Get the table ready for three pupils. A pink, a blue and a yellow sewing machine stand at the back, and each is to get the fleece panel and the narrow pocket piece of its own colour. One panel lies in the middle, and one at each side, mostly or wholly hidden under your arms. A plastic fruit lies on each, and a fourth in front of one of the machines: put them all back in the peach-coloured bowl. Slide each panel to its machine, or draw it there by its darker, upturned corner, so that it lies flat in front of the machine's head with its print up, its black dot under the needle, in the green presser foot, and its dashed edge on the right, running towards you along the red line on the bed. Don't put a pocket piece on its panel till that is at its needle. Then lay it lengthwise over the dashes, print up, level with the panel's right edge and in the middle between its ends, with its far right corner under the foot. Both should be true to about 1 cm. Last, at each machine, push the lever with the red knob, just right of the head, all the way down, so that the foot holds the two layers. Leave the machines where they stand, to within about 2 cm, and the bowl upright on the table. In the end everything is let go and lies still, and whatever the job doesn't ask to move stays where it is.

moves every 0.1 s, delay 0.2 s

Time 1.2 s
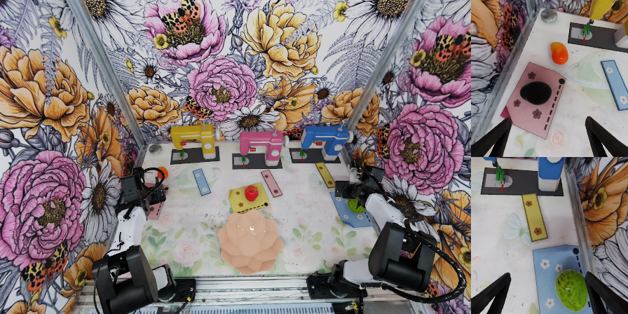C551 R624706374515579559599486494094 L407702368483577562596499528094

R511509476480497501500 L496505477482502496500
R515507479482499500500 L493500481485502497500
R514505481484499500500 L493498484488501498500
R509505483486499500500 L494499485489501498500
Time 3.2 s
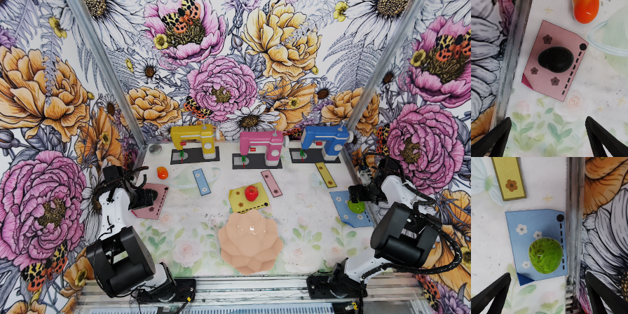C551 R634708364515595528599484501094 L401704356489594532596502528094

hold
hold
R500509500 L500501504499506502500
R501517499500501500500 L499502506497511504500
R502528498 L499502509496517506500
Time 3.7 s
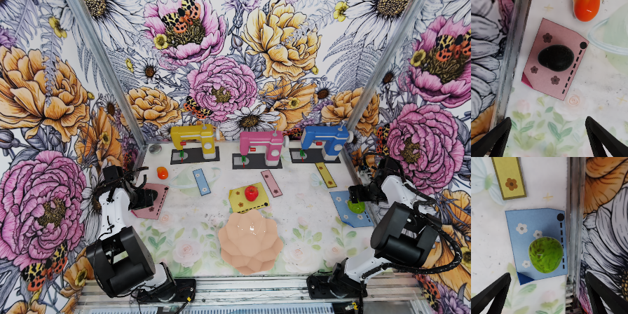C551 R634708364515595528599484501094 L401704356489594532596502527094

R502537496 L500502510495521507500
R503540499 L501502511495524507500
R505538503 L503503511494526507500
R506532507502501498500 L504504511494526507500
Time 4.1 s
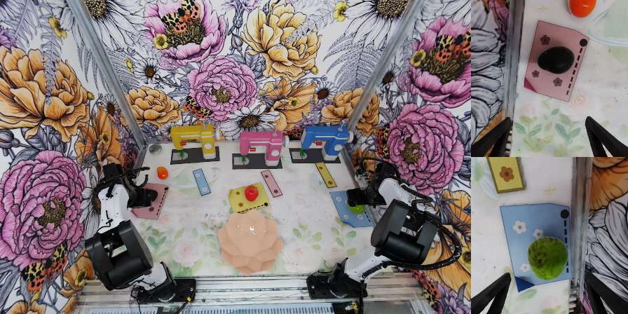C551 R634718362513596525599486501094 L400705359489595530599508511094

R506529508503501498500 L504504510494527507500
R505518506503501498495 L504504510494527507500
R503511504503501498495 L503503510494527507500
R502505502502501499490 L504503510494527507500
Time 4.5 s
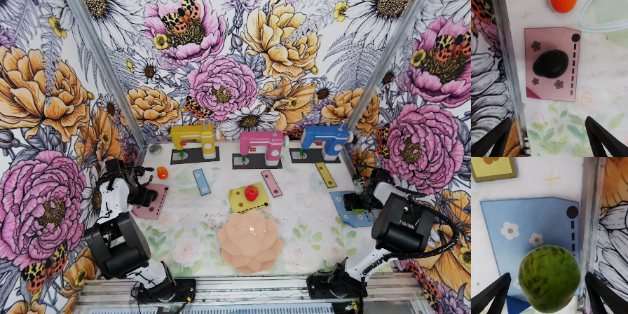C551 R635727364514596525599485501093 L400706363490596527598515486094

R500504500502501499490 L504504510494527506500
R499505498501501500490 L504504509494527506500
R499505498500501500490 L504505509494527506500
R499503498500500500490 L504505509494527506500
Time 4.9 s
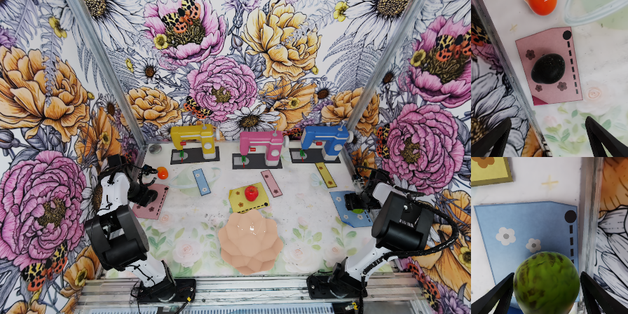C551 R636727365515595527599484501079 L400707367490596524590519461094

R500501499500500500490 L505505509494528505500
R499501499500500500490 L505504509494528505500
R499501499500500500490 L505505509493528504500
R499501499500500500490 L505506509493527504500
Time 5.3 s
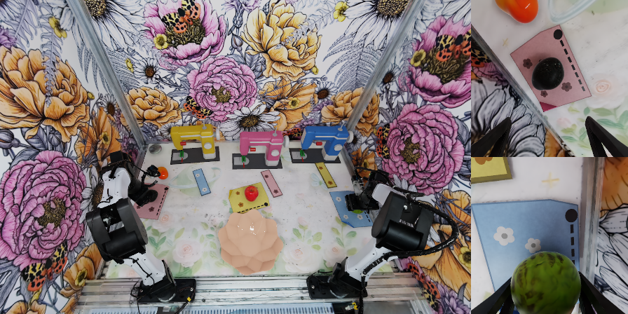C551 R636727365515595527599484501070 L400708370490597522576522439094

R499501499500500500495 L505506508493527504500
R499501498500500501495 L506508507493527504500
R499501498499500501495 L506508507493528504500
R498501498499500501505 L506511508493528503500
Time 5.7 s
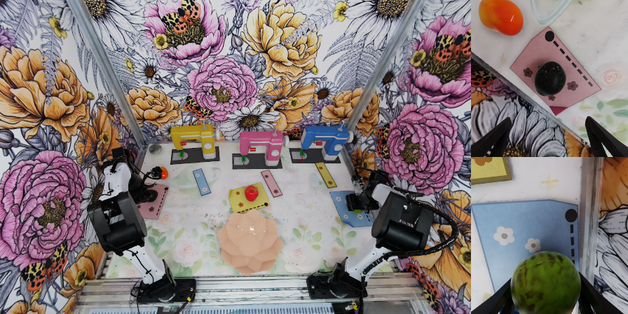C551 R636727365516595528599483501069 L400709373491598519557521421094

R498501498 L506513508493528503500
R499501498 L506523507494525502500
R499501498 L506530507494522502500
R498501498 L506525505496516501500
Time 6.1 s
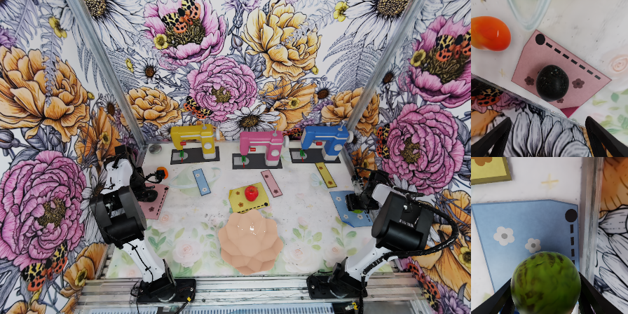C551 R636727365516595528599483501069 L400713376491598516535518408094

R498501498 L506527503497510500500
R499501498 L506526500498506499500
R499501498 L507529498498503499500
R499500498 L508529497497502498500
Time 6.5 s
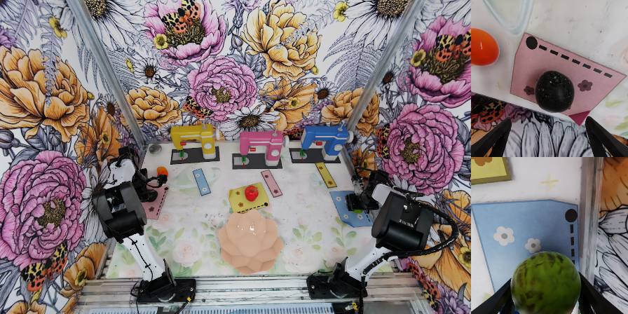C551 R636727365516595528599483501069 L399718378491598516523517404094

R499501498 L508525497498502498500
R499501498 L507521497
R499501498 L508520496
R499501498 L508520496498501498500
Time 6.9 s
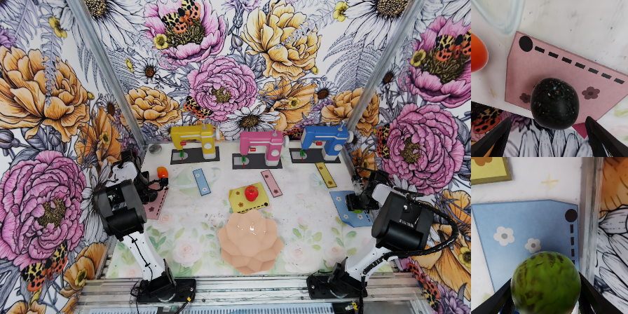C551 R636727365516595528599484501069 L399724379491598516522517404094

R499501498 L508520496497501498500
R499501498 L508520495497501498500
R499500499 L509518494497501498500
R499500499 L509515493497501498495
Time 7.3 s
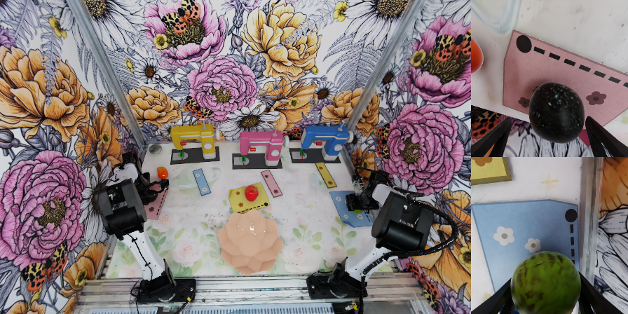C551 R636727365515595528599484501069 L399727379491598516522518404094

L509512493497501498495
L509511493497501498490
L509511493497501498490
L509511492496501497490
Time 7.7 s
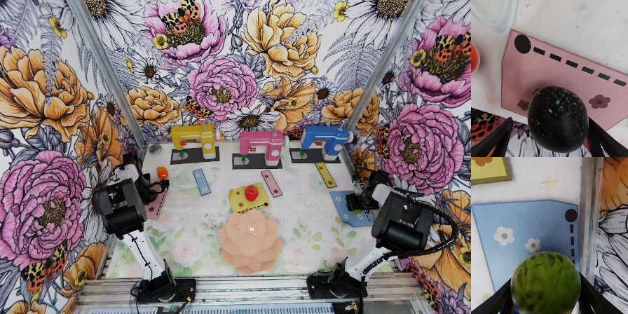C551 R636727365515595528599484501069 L399728380491598517522518404087

L509509493497501498490
L506506496498500498490
L505503497499500499490
L502500500500500499490
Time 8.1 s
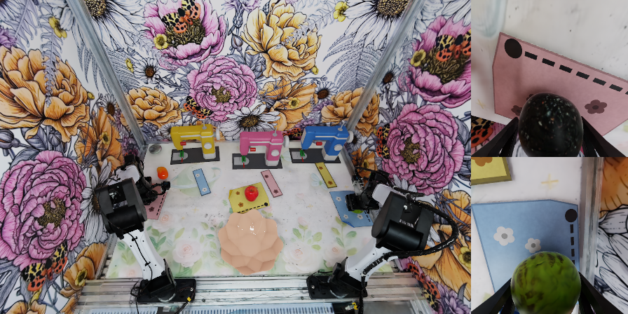C551 R636727365515595528599484501069 L401730378492599514521515403071

L501500500500500499490
L501499500500500499490
L501499500500500499490
L501499500500500499490
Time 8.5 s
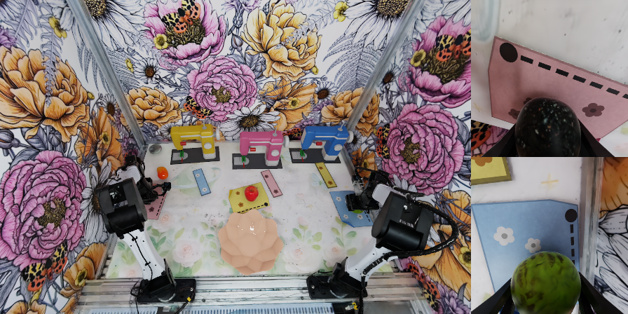C551 R636727365515595528599484501069 L401731377492599514521515403059

L501500500500500499490
L501499500500500499495
L500499500500500500495
L500499500500500500495
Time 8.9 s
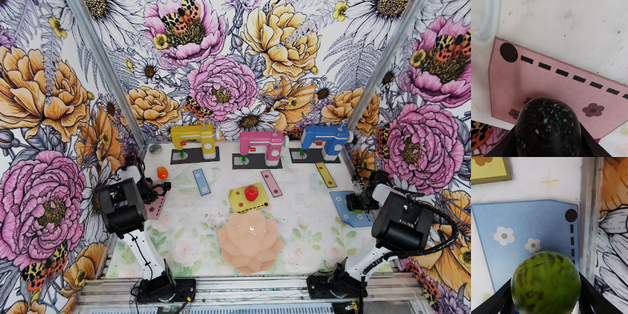C551 R636727365515595528599484501069 L401731377493599514521515403058

L499499501500499500505
hold
R502489503503500498500
R503479505506500496500
R503465506508500495500 L499499501
R506453510510500494500 L499499502
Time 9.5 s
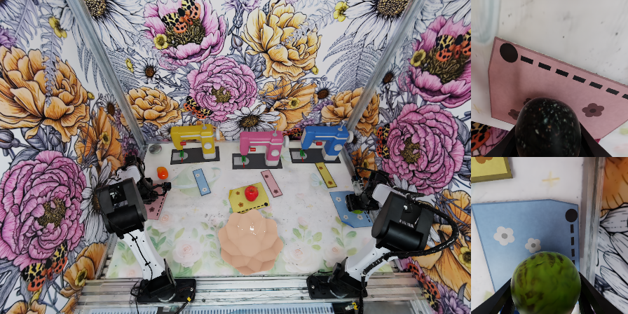C551 R635727363514596525599485501069 L401731377493599514521515403058

R498451509508497494500 L499499502
R490452509506495495500
R477462505504491495500
R468470501503489496500
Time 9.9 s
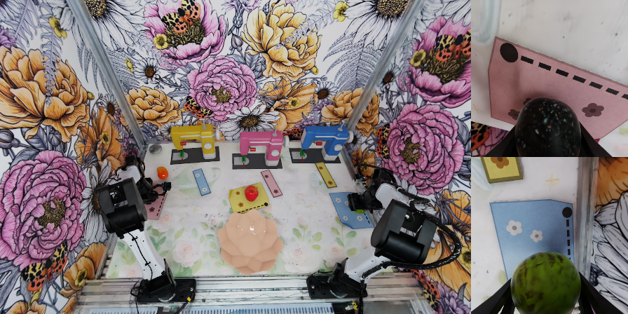C551 R633717361515595527599484502069 L401731377493599513522514403058

R468477499502489496500
R467483496502488496500
R466489493500488497500
R466491494501488497500
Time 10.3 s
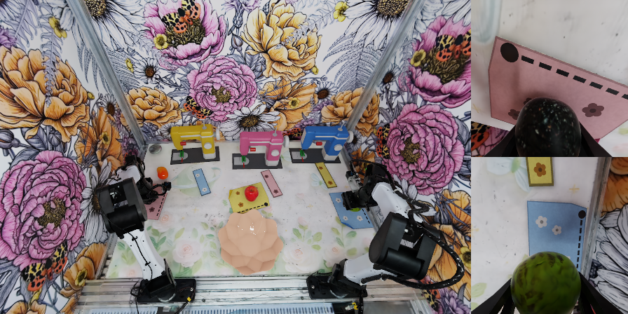C551 R620711358512596526598484514069 L401731377493599513522514403058

R466490495502488497500
R465490496502489497500
R466490496502490498500
R465491496502490498500
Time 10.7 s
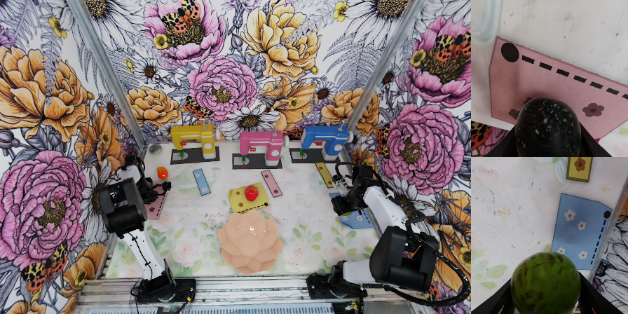C551 R607710352508597522594485530069 L401731377493599513522514403058

R464492495502490499500
R464493496503491499500
R464493496503491500500
R463493496503491501500
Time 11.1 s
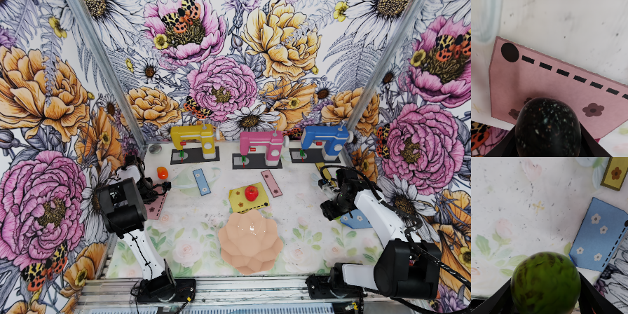C551 R594708348505598519589487544069 L401731377493599513522514403058

R464494496503492501500
R462494496503492501500
R460493496504491502500
R461493498504492502500
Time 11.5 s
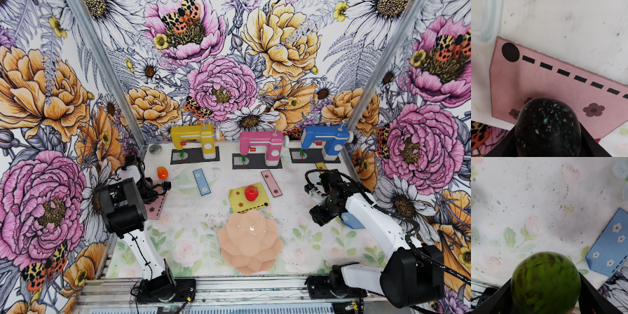C551 R582708342502599515582490556069 L401730378493599514522515404058

R460492499505492503500
R458491500505492504500
R457490501505492505500
R454489502505492505500
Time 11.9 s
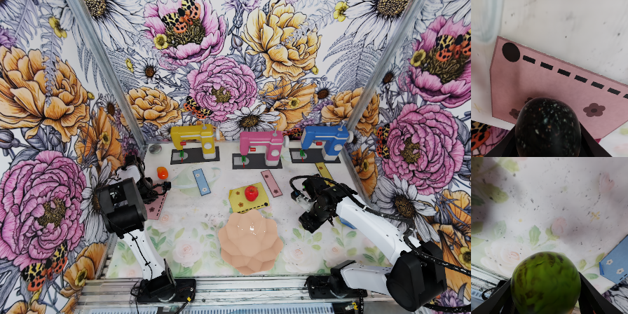C551 R570708336500599512574492567069 L401730378493599514522515404058

R452490502504491506500
R452491502504491506500
R452491501504492507500
R450491501504492508500
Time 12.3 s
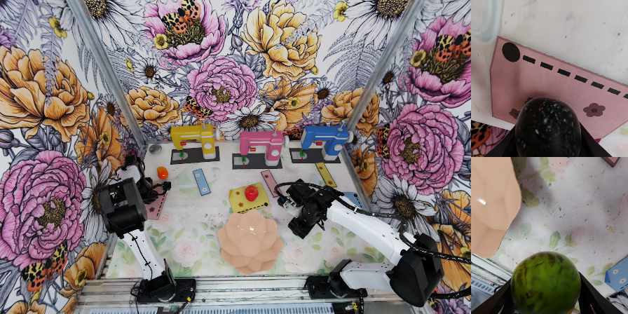C551 R558707332499599510565493576069 L401730378493599514522515404058

R447491500503491509500 L499489502503501502500
R446492499503491509500 L498478504506501503500
R445493498503490510500 L499464504507500503500
R444494497503490510500 L499451504508500503500
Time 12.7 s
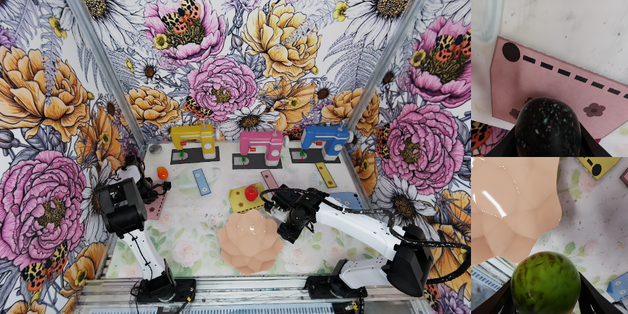C551 R547707328496600508555496583069 L401730378493599514522515404058

R443500498503491511500 L510447498507500502500
R443506500503491512500 L521452490504499501500
R449517502504493512500 L534466480501498498500
R454524505504494512500 L539477474498497497500
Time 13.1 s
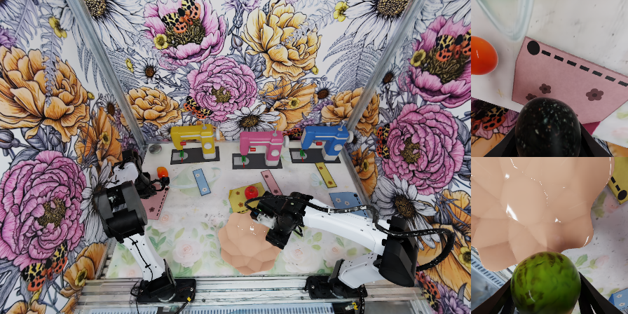C551 R536709323495600505545498589069 L403718379491597521521523405058

R464530507504497511500 L540487469497496496500
R472535508504499510500 L540492467496495496500
R475531509504500510500 L540494468497494496500
R475525510505500511500 L539493469498494496500
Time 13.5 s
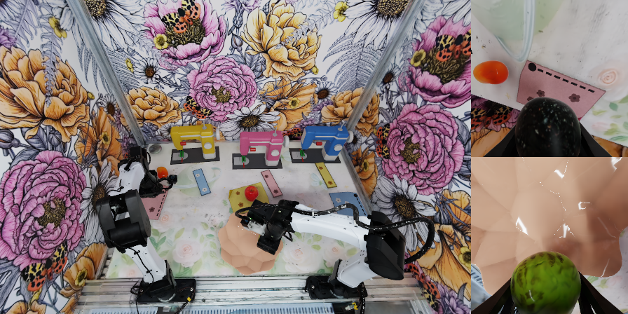C551 R531719321493600503541500591069 L415712374493598520521521405058

R474513511505499511507 L539493469498493496500
R476505510505499510500 L539494469498493496500
R478501509504499509500 L538495470498493496500
R481500508504499508514 L538496470498493496500
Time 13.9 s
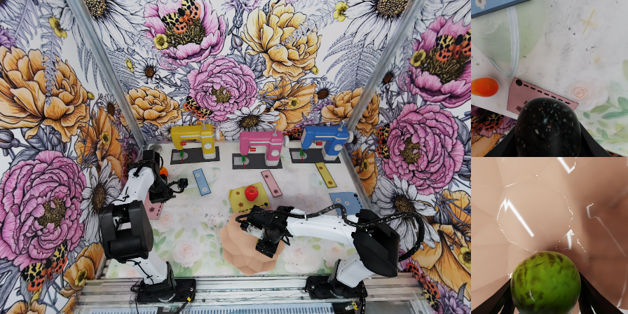C551 R529725322491599505541500591069 L428710368496598519524519405058

R483500507503499507513 L538497470497493496500
R484500506503500506508 L537497470497493496500
R485489505503500506500 L536498470497493496500
R487477504502500505500 L535498469497492496500
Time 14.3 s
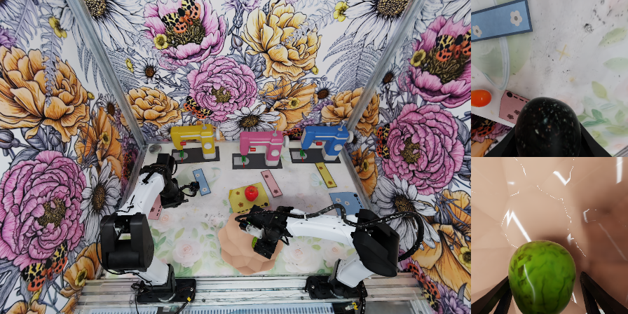C551 R528725323488599506541500591081 L442709361499598518527517405058

R490463504502500504500 L535498469497492496500
R492451505502500504500 L536498469497492496500
R506453505503500504495 L535498469497492496500
R521460504503501503495 L535499469497492496500
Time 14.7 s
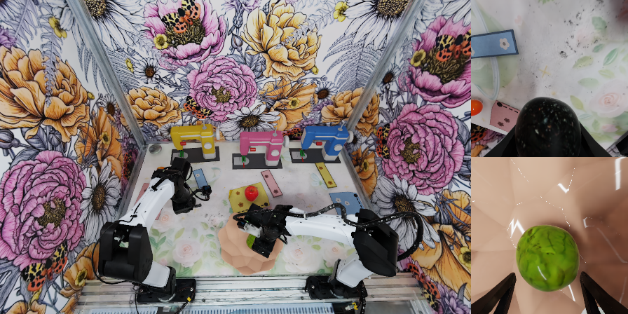C551 R525719324487599507541499591081 L455708355502599517530515406058

R537476505504501502490 L534499470496492496500
R544488508505501501490 L534499470496492496500
R546498507505500500490 L533499471496491497500
R544500509506499500490 L534498471497491496500
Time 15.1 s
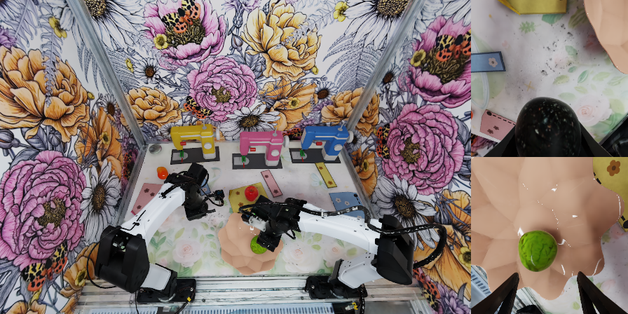C551 R533711325483598510543498590069 L468707348505599515532512406058

R542499511507499501490 L534497472497491496500
R540498512508499502490 L532496474498491496500
R538497513508498502490 L532496475498491496500
R537496513508498502490 L534495477498491496500
